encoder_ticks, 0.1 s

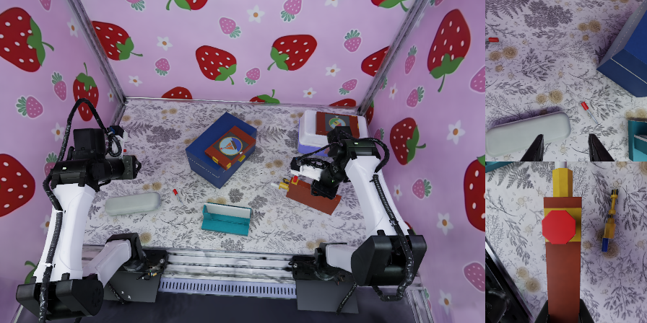R joints 4 69 66 -81 -11 -62, 197 -262 182, 9 19 -98, 91 -41 0, 20. L joints 9 50 59 -62 11 2, 227 305 233, 60 -11 -80, -1 -99 13, 37. Camera -194 -42 911, 56 1 -83, 4 -100 1
2092,2838,2796,1128,1925,1340,20,2146,2618,2714,1342,2170,2076,37

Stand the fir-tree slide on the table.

1986,2834,2777,1148,1913,1258,0,2147,2618,2714,1342,2170,2076,38
